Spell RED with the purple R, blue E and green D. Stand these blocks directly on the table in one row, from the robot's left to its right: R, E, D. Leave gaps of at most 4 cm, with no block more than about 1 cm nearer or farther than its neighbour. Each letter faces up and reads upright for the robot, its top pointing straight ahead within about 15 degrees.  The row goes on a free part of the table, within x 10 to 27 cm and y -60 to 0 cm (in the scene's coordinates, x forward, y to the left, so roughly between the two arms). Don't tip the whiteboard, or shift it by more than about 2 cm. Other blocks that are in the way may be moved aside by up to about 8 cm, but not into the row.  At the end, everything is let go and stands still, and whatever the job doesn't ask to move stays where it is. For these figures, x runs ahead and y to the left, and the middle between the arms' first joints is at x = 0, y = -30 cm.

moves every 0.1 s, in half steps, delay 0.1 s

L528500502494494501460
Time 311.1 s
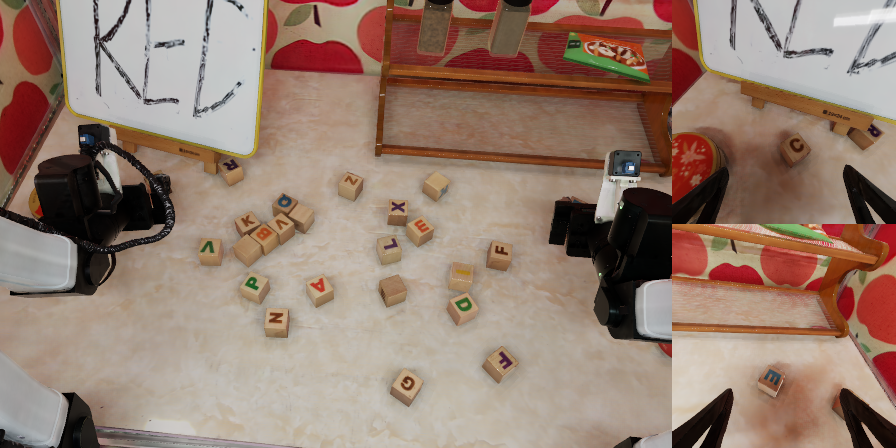C555 R592660374524540589597484481095 L422664386501547588600493503095

L554500502492488502460
L579498505489482502465
L580488510489474502486
L552484513492470502493
L545492511491466503500
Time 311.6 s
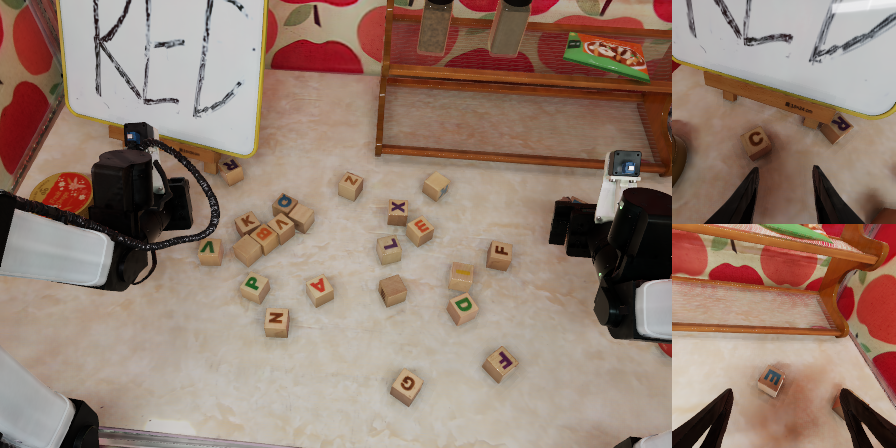C555 R592660374524540589597484481095 L439664386498552585600494506043

L546506507487464505500
L540512505486468507500
L542514506488468507500
L538514508488466507500
L523512506491472506500
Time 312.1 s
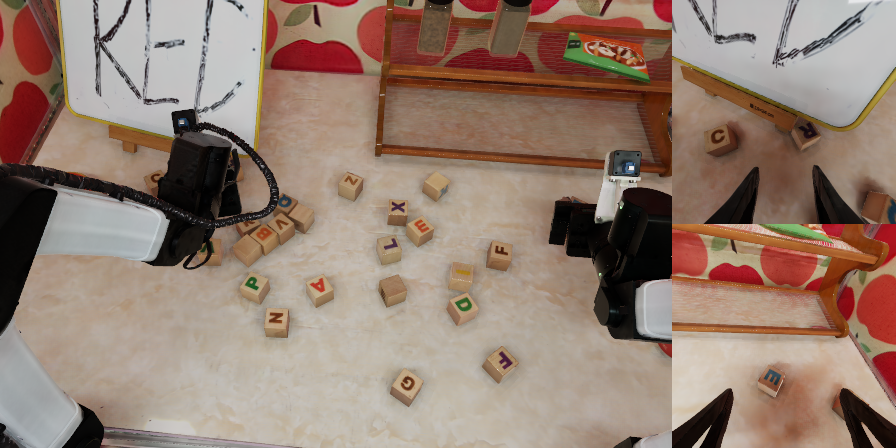C555 R592660374524540589597484481095 L451665389485557581598497521043

L525514510493480507500
L515518510496482507500
L514516514496486507500
L513518516497490505500
L506514516499492504500
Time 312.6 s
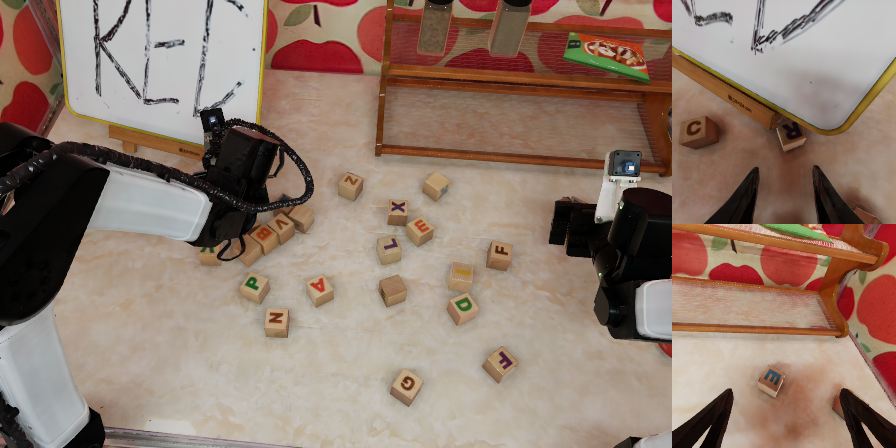C555 R592660374524540589597484481095 L457669391478560577596499528043

L503514521502494504500
L500512517502496504500
L501504520503496502500
L500498524506496502500
L499496526506496502500
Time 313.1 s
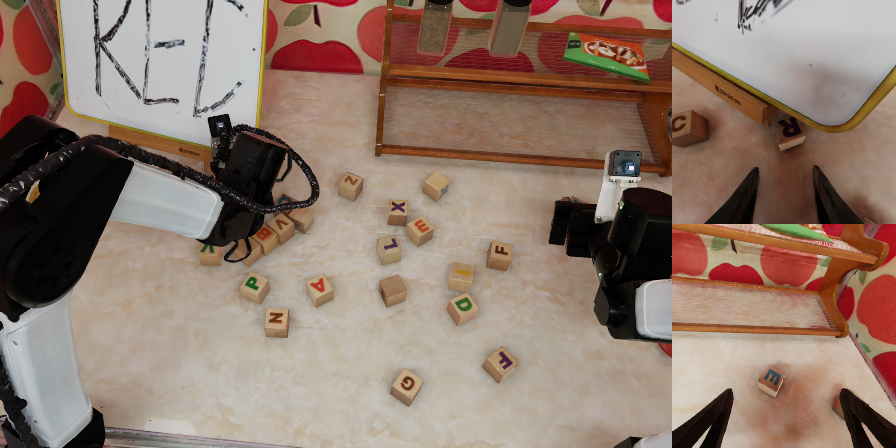C555 R592660374524540589597484481095 L457673393477561576596501529043

L498502525504496501500
L496500524
L495496521
L499492516
L500492514
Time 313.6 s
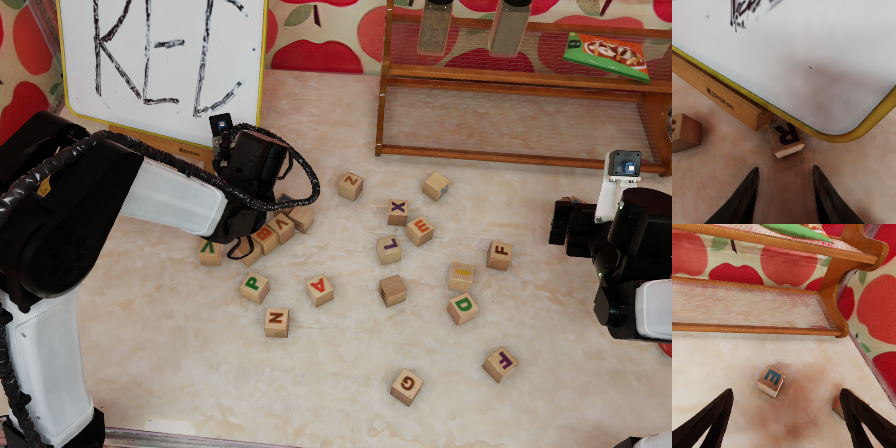C555 R592660374524540589597484481095 L457674394476561576596500529043

L498492513
L499494512
L498494511
L498496506
L496498502
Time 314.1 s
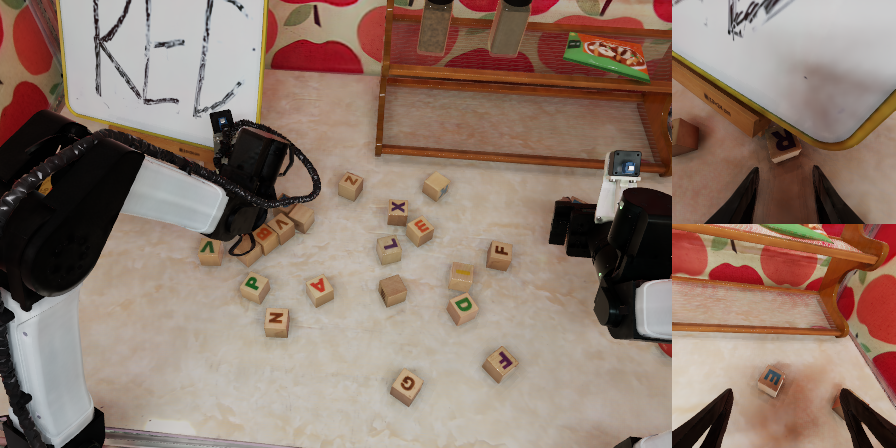C555 R592660374524540589597484481095 L457673396477560577595499530043

hold
hold
hold
hold
hold
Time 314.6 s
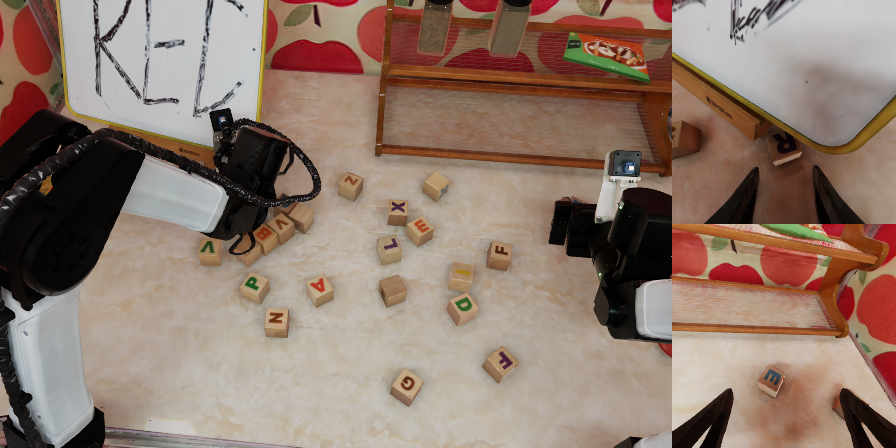C555 R592660374524540589597484481095 L457673396476559577595500530043

hold
L496512509
L494520516
L494520516
L498514518
L502506518
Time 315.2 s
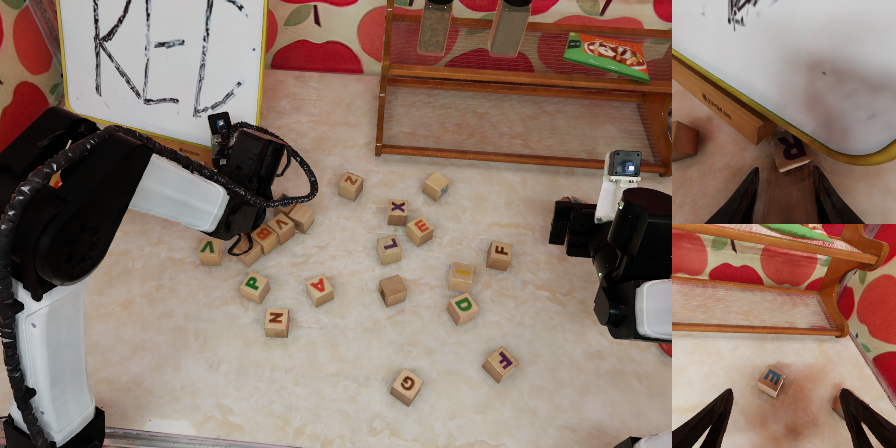C555 R592660374524540589597484481095 L455677398473560576595502532043

L505506521502504497500
L506508516
L507510514502504497500
L507512514501506496500
L507512514501506496500
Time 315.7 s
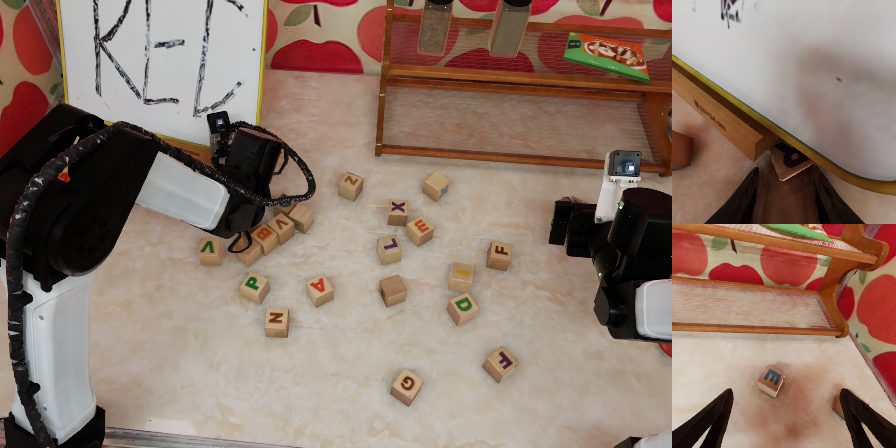C555 R592660374524540589597484481095 L454678400473559576595503532043

L508506513501504496500
L511502509501504496500
L511502505501504496500
L511502502501504496500
L511502502499504494500
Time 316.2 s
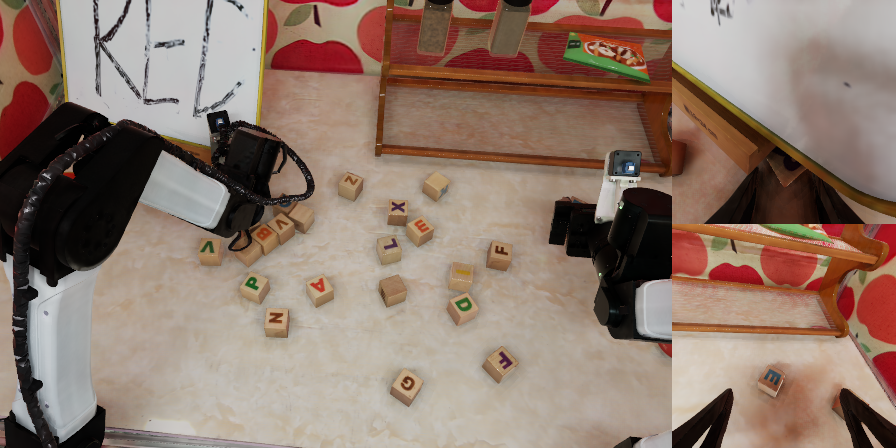C555 R592660374524540589597484481095 L453679402473558577595502532043

L509504501498504496500
L509504501
L507502500
L503502499
hold
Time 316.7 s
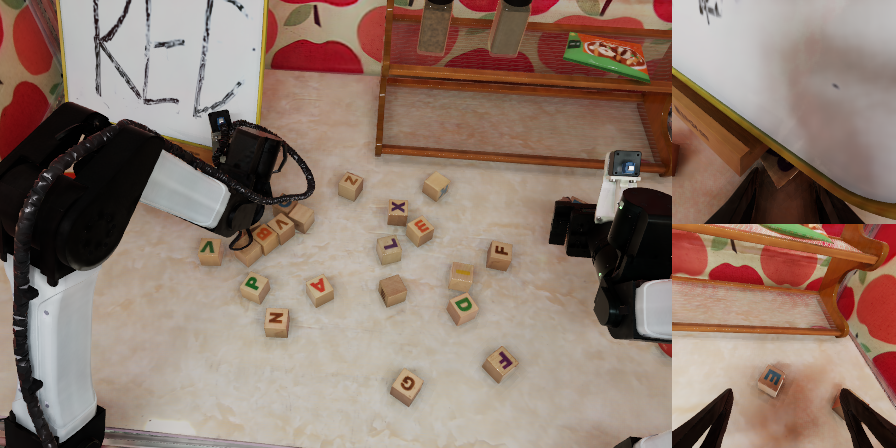C555 R592660374524540589597484481095 L455679402475559577595501530043

hold
hold
hold
L503488485500502500508
L508476474500504500508
L508472470497520498505
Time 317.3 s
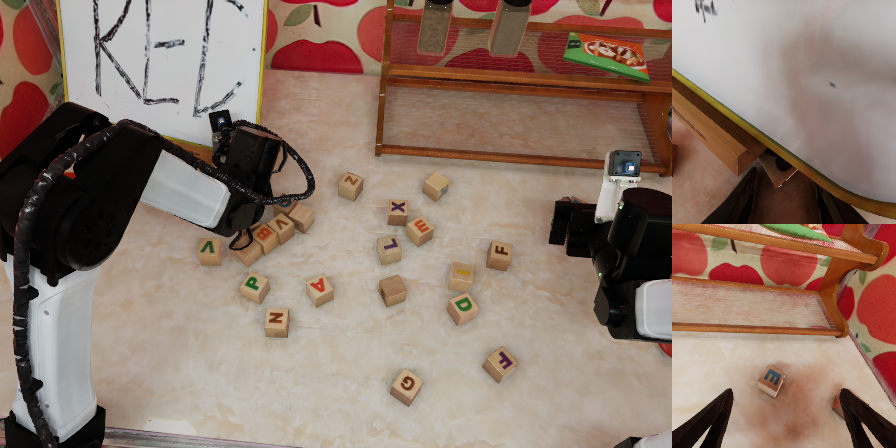C555 R592660374524540589597484481095 L455679402475559577595501530050

L505468467495534497500
L507466471498548496500
L506466480502554494500
L503468485509556494500
L505468489513560492500
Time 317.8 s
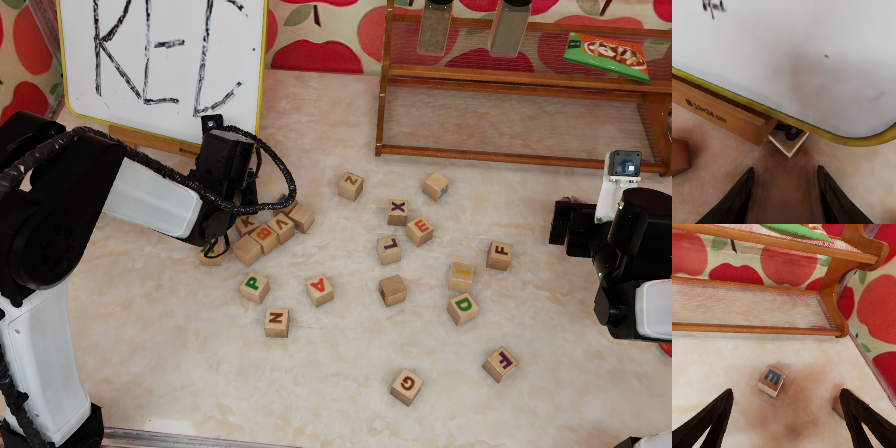C555 R592660374524540589597484481095 L453677396494564576600499508051

L507468493519562493500
L508468496522562493500
L509468497528562495500
L511470495531564494500
L513472499536562493500
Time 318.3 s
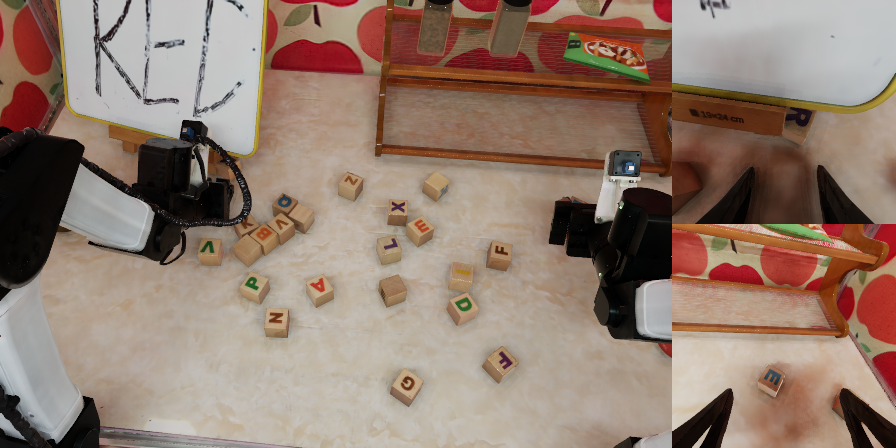C555 R592660374524540589597484481095 L448677394521560577597495478051

L516478501539562492500
L522492503532550495500
L529496503527540496500
L533490505524530497500
L528490509521522497500
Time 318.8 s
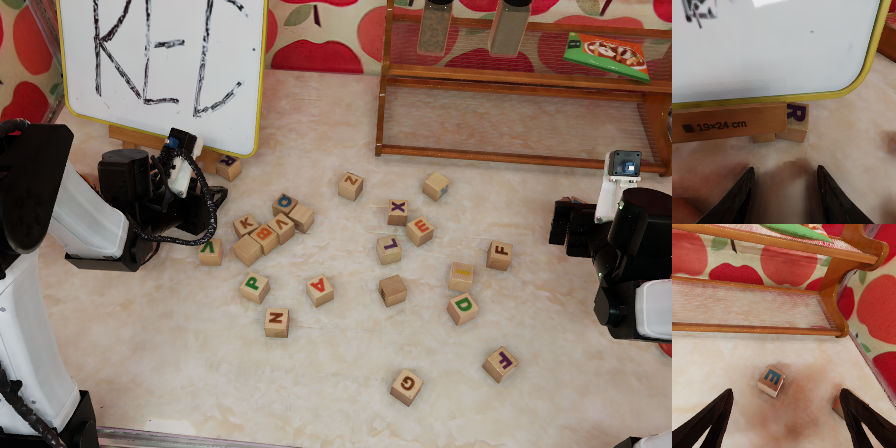C555 R592660374524540589597484481095 L448679395541548577589496455051

L525492510516514498500
L520498509510510499500
L519502508507506500500
L513502506506506499500
L512502501503506499500
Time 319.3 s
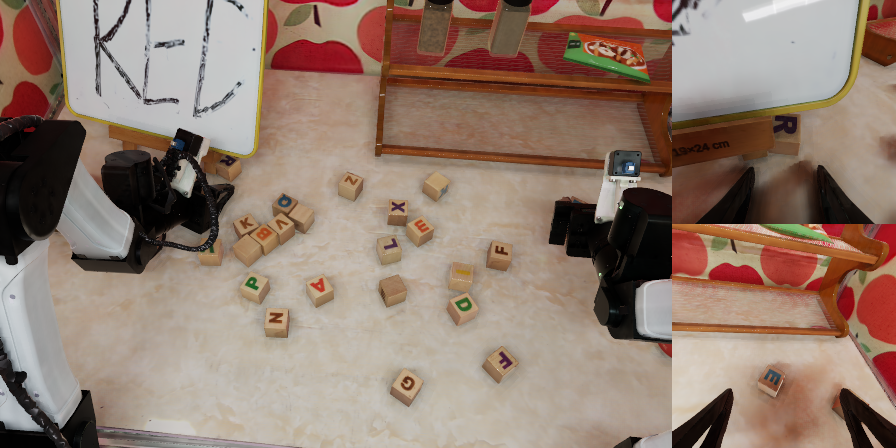C555 R592660374524540589597484481095 L450679398544544578587498451051

L512502496
L512502493
L512502493
L512502493
L512502493
L511502495
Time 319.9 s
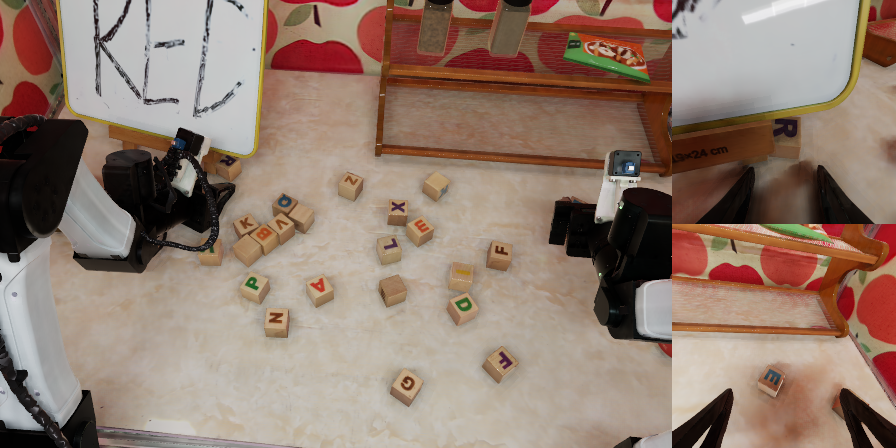C555 R592660374524540589597484481095 L450679398545543578587499450051

L508502496
L505502496
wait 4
L505502503
L513502509501502498500
L518504509
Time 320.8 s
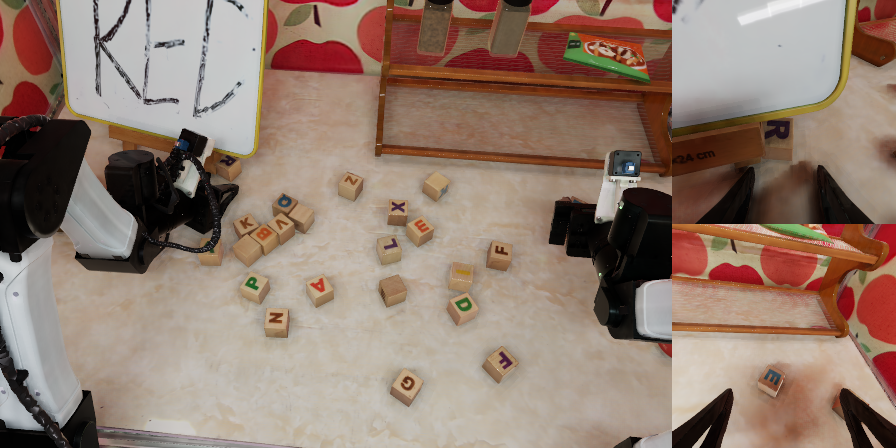C555 R592660374524540589597484481095 L452679398547543577586499448051

L519504511501504498500
L517504507
L517504504498502499500
L515504503
L513504502497502501500
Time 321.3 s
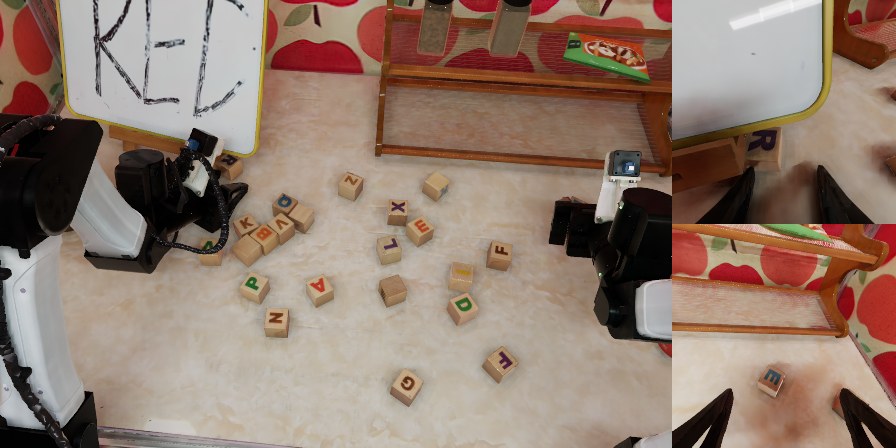C555 R592660374524540589597484481095 L456679399550541576584500445051

L512504501
L510504499497502501500
L506504502
L501504503
L498504503
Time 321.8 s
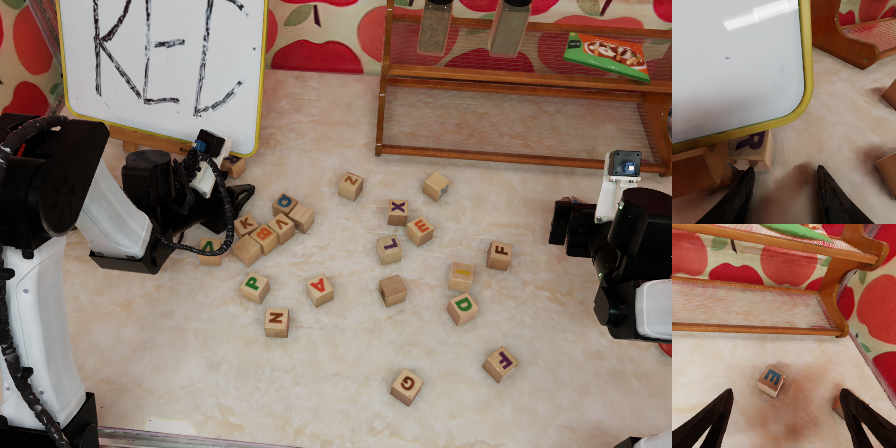C555 R592660374524540589597484481095 L458679398551541575583499444051

L498504503
L498504503
L498504503
L499504502
L497504501
L498504499
L498504499
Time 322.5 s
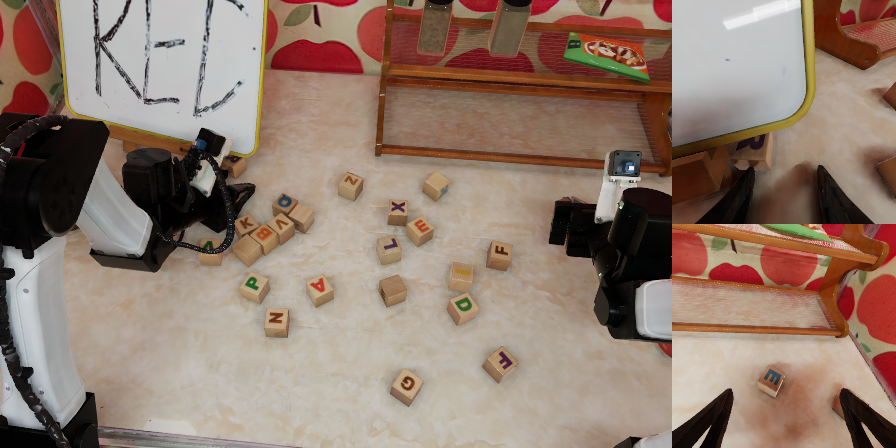C555 R592660374524540589597484481095 L458679399551541575583499444051

L498504499
L498504499
hold
L495504497
L493502496497498501500
L489504498498488499500
L486504503498478499500
L483504508499470497500
L481504511501466498500
L479506510501472498500
L478506512501472498500
L475506512501474498500
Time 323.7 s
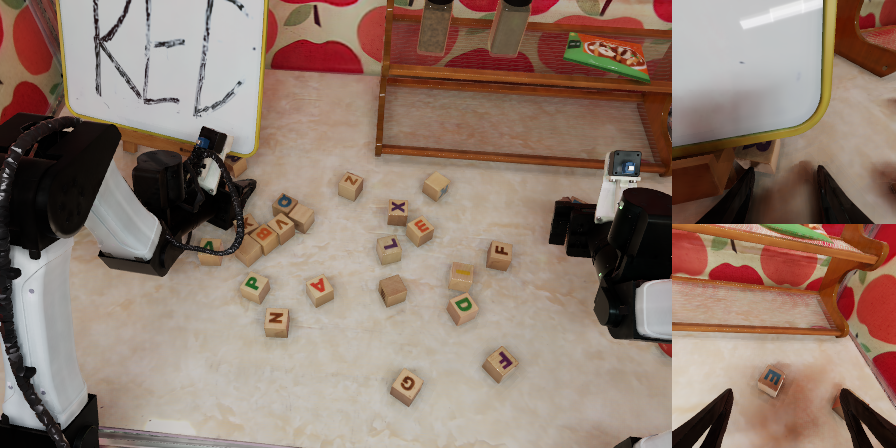C555 R592660374524540589597484481095 L458679401542540581589499455051

L476506510501476498500
L476506508501478498500
L479506505500482500500
L482506502500486500500
L483506500499488502500
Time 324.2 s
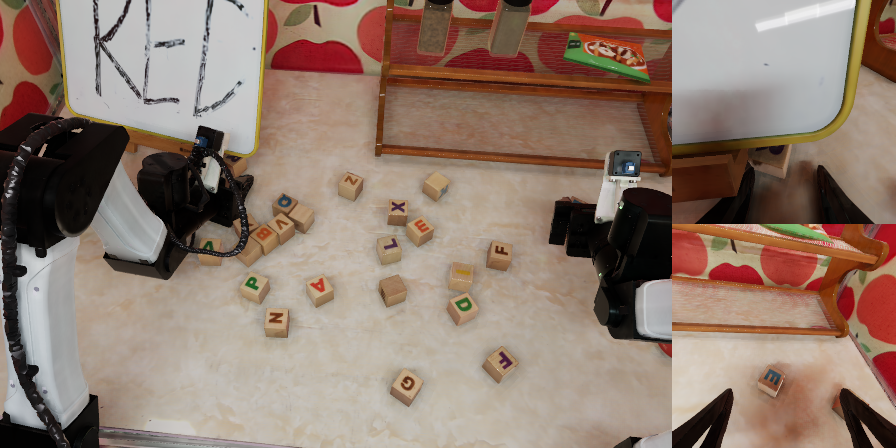C555 R592660374524540589597484481095 L457679402536539585592499462051

L483506500497490501500
L483506500497490501500
L483508500497490501500
L486506500497492501500
L488506499499494502500
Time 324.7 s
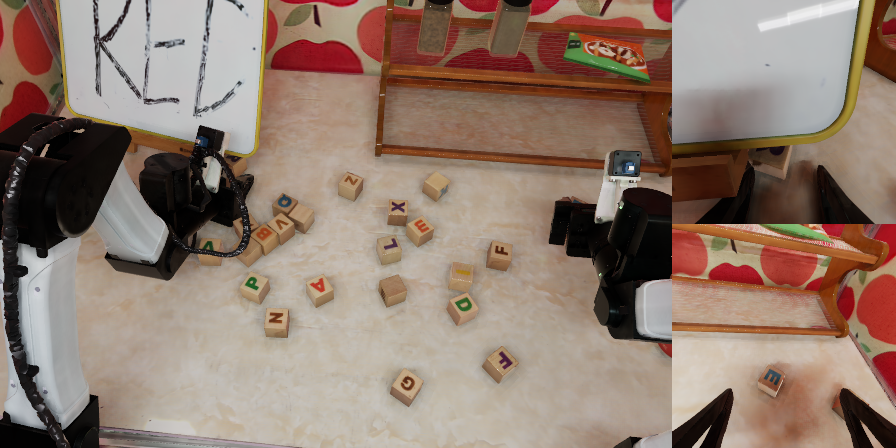C555 R592660374524540589597484481095 L457679403534539585593499463051

L489506498
L489506498
L492506497
L495506497
L498506496
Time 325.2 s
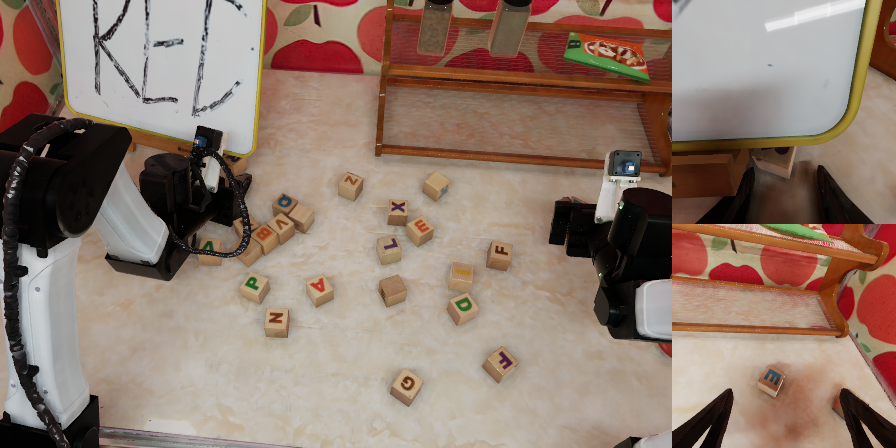C555 R592660374524540589597484481095 L456679403532539586594499465051

L498506496
L499506497
L499506497
L499506497
L499506497
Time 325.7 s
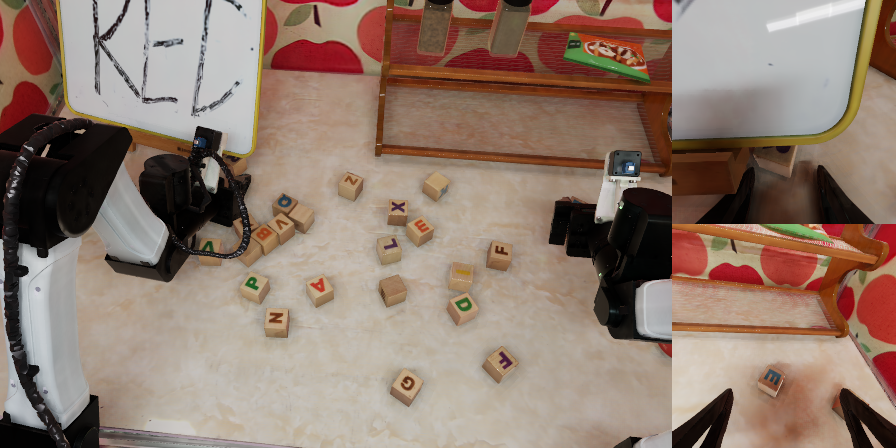C555 R592660374524540589597484481095 L455679403532539586594499465051

L499506497
L499506497
L499506497
L499506497
L499504497
L499504497
L499504502
L499504504
L501504510
L501504513500500500500
L502502516
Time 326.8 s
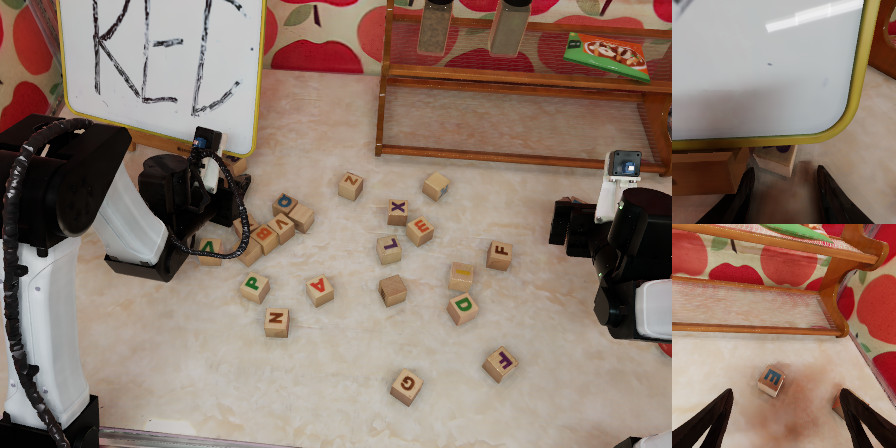C555 R592660374524540589597484481095 L455679403533538586594500465051

L503502517
L504500515
L504500512
L504500508
L504500508
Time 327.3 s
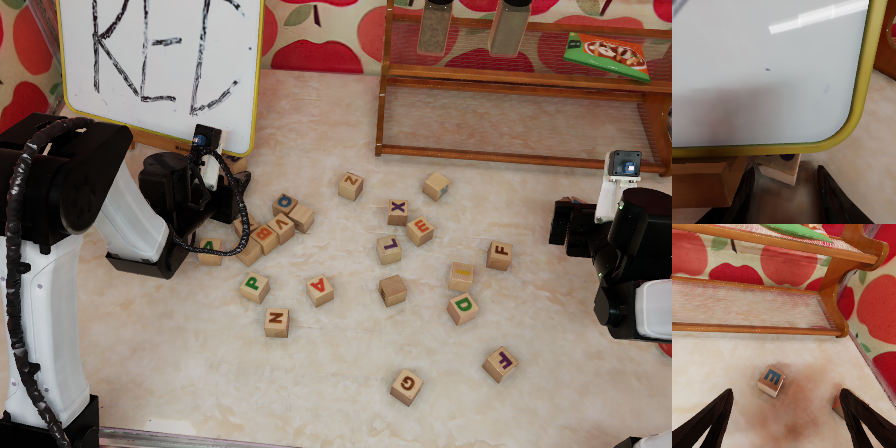C555 R592660374524540589597484481095 L455679404532538587594500465051

L504500508
L503500507
L503500502
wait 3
L503500499501500498495
L503500499501500498495
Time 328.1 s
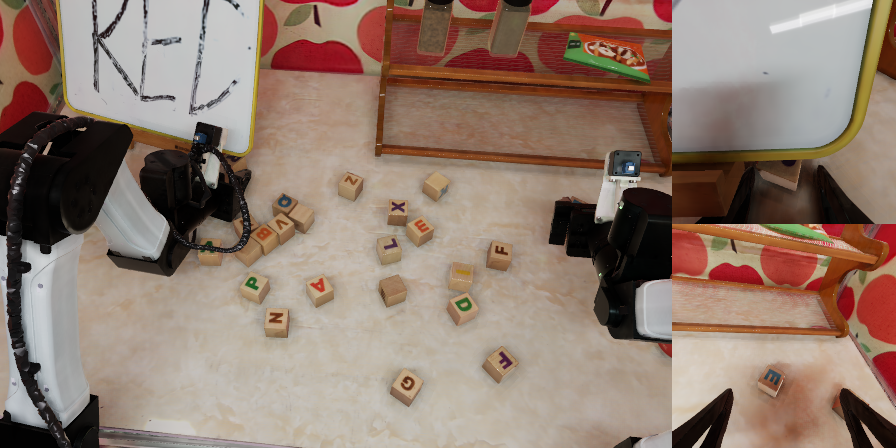C555 R592660374524540589597484481095 L455679405532538587594500465049

L503500499501500498490
L504502498500502500490
L505504496498502499490
L505502496498502499490
L505502496500502500490
